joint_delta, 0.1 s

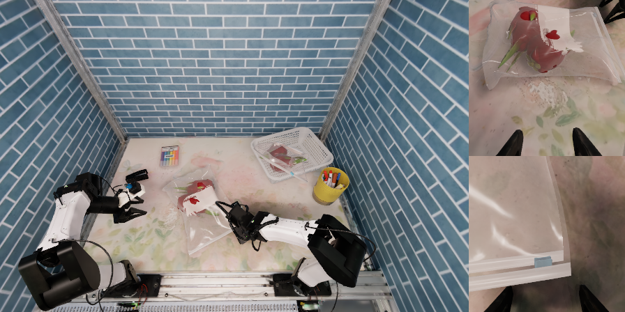R joints 52 84 38 -28 15 21, 200 -115 19, 36 6 -93, 47 -88 13, 64. L joints 24 75 58 -74 44 89, 231 280 164, 28 -64 -72, -90 -43 2, 51. Camera -126 -62 889, 64 0 -77, -1 -100 0

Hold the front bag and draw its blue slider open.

R505486505526490524501 L500500500500500500499
